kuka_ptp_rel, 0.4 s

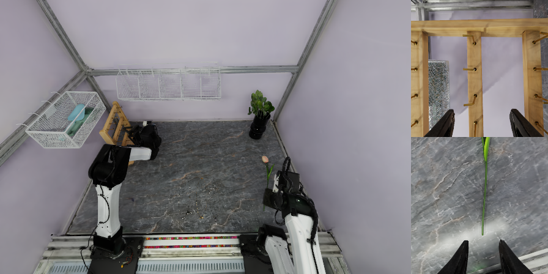R joints -14 41 35 -62 2 4, 156 -351 108, 36 -12 -93, -34 -94 -1, 40. L joints -14 130 75 58 -82 94, 504 359 164, 37 93 0, -2 0 -100, 60. Camera -51 -60 791, 64 -1 -77, -2 -100 0

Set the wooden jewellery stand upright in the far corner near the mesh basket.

L: PTP_REL {A1 -3.60, A2 -9.21, A3 -13.78, A4 4.30, A5 7.42, A6 0.10}
L: GRIP(60.3)
